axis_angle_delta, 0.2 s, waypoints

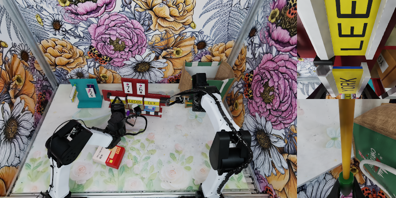R 430 -335 180, 47 -27 -84, 86 -11 51, 18. L 467 99 157, 99 15 0, 0 0 -100, 54. Camera -135 -58 885, 65 -1 -76, -1 -100 1

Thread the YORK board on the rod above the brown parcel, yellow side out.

right gripper: 0.4
left position: 0.9 -0.3 -0.1; rotation: 0.93 0.19 -0.31 0.5; gripper: 4.3
